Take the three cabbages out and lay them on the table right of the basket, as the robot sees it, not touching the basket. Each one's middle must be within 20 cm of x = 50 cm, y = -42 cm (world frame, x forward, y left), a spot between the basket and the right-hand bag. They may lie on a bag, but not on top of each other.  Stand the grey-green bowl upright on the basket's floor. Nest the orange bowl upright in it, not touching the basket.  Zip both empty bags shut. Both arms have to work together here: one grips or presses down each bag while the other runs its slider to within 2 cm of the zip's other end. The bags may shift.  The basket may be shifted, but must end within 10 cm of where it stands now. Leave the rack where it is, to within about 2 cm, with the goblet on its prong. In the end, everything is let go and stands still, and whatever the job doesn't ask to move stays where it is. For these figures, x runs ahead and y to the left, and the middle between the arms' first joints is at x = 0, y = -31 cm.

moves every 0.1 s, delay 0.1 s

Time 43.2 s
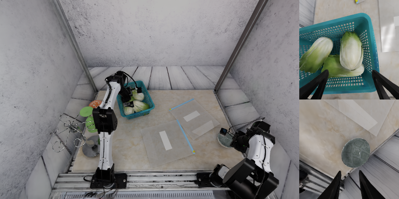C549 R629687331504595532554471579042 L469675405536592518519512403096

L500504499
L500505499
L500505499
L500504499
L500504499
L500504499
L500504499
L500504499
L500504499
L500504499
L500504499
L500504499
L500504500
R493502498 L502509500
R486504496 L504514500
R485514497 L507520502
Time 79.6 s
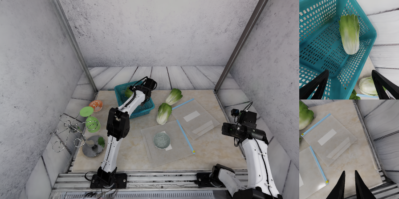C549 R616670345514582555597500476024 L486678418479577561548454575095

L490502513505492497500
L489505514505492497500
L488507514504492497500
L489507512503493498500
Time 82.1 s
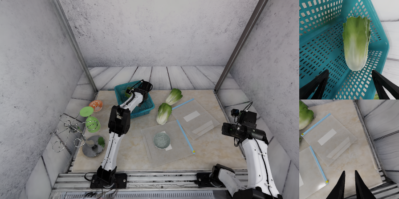C549 R616670345514582555597500476024 L477696429473576559538452579095

L500511531505505497500
L503505527504505497500
L504503523503504497500
L504501520503504498500
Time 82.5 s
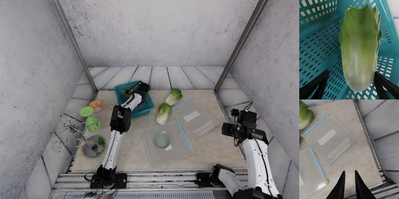C549 R616670345514582555597500476024 L475702437474574562538449577095

L503501516502504498500
L503502513501504498500
L503499511501503498500
L503498511501503498500
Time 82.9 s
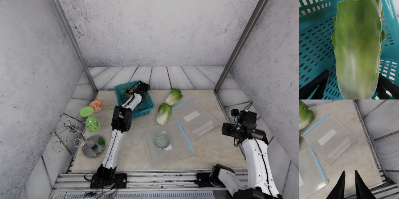C549 R616670345514582555597500476024 L474704440475574563539448576095

L504498510501503498500
L504499510500503499500
L503501509499503499500
L502501506499503499500
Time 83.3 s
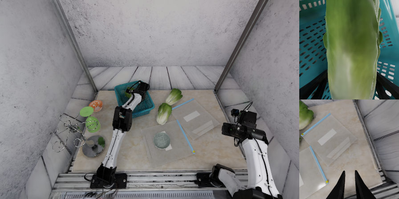C549 R616670345514582555597500476024 L475705444475572564538446575095

L501500502498503499500
L501499500498503499500
L503498500498503499500
L503497501499503499500
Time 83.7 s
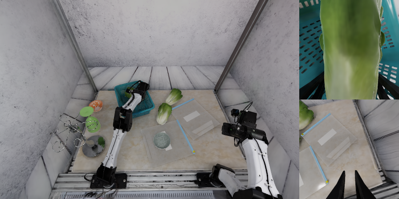C549 R616670345514582555597500476024 L474705444475573564538447576095

L504497501499503499460
L503498501499503499460
L502498501500502499460
L501498501500501499460
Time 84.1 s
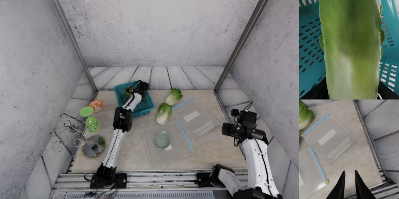C549 R616670345514582555597500476024 L475705444477574563540448576066

L501498501501501499460
L501498501501500499460
L501499501
L501498501
L501498501
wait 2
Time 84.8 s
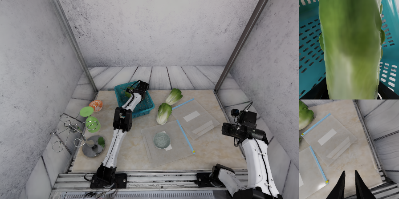C549 R616670345514582555597500476024 L475705444477574563540448575066

hold
hold
hold
hold
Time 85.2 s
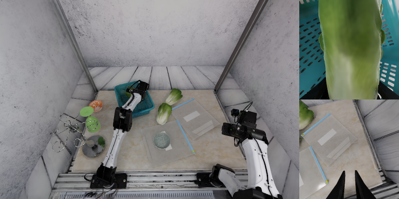C549 R616670345514582555597500476024 L475705444478574564540447575066

L500486498502500500490
L500472496504500500490
L500448493507500499490
L500425492509500498490
